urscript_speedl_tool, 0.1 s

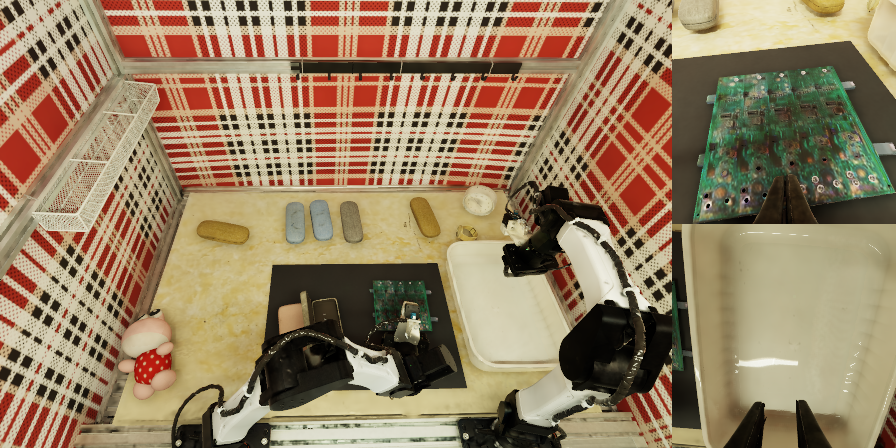R 431 720 452, -2 99 16, 99 0 11, 20. L 182 859 375, 12 47 87, 99 2 -15, 4. Camera 895, 1 77 64, 100 -1 0

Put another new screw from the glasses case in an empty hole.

speedl(in_tool([0.000, 0.000, 0.000, 0.00, 0.00, 0.00]), a=5) # right
rq_move(200) # right
speedl(in_tool([-0.003, 0.005, 0.000, 0.00, 0.00, 0.00]), a=5) # left
rq_move(255) # left
